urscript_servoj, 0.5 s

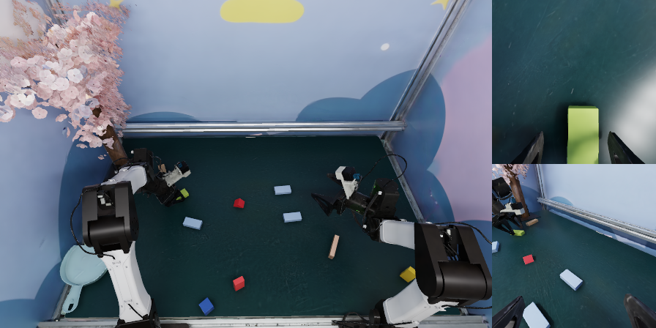R joints -4 91 34 41 -51 -13, 387 -201 149, 65 73 -19, 74 -67 -2, 95. L joints 9 120 83 -36 26 57, 449 295 23, 30 -40 -86, -79 -61 0, 64. Camera -112 56 876, 63 -1 -77, -1 -100 0
servoj([-0.0739, 1.5961, 0.6013, 0.7121, -0.8972, -0.2335]) # right
rq_move(2) # right
servoj([0.1502, 2.1013, 1.4420, -0.6291, 0.4562, 0.9931]) # left
rq_move(85) # left

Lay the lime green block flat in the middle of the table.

servoj([-0.0739, 1.5961, 0.6013, 0.7121, -0.8994, -0.2335]) # right
rq_move(1) # right
servoj([0.1454, 2.1094, 1.4287, -0.6274, 0.4446, 0.9835]) # left
rq_move(89) # left
